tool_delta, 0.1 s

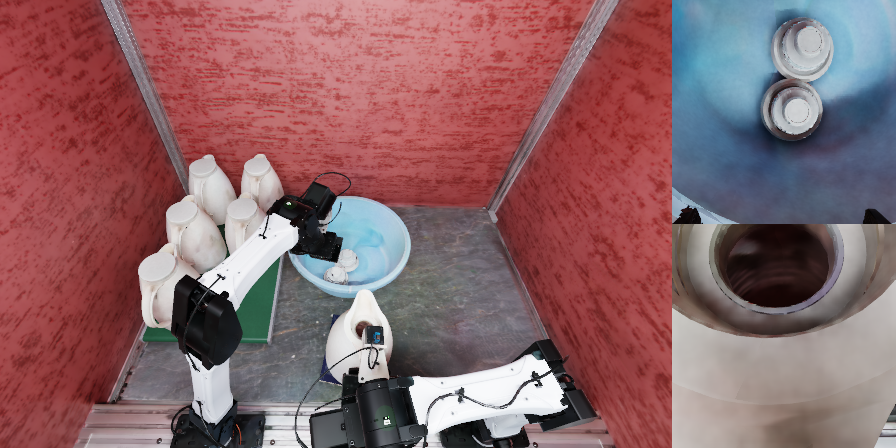R 76 655 194, -2 77 64, 100 3 -1, 24. L -19 667 500, 20 92 33, 95 -11 -29, 75. Camera 867, 2 74 67, 100 -3 0

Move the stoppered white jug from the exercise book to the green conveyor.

R500500500500500500476 L492486513510494499501
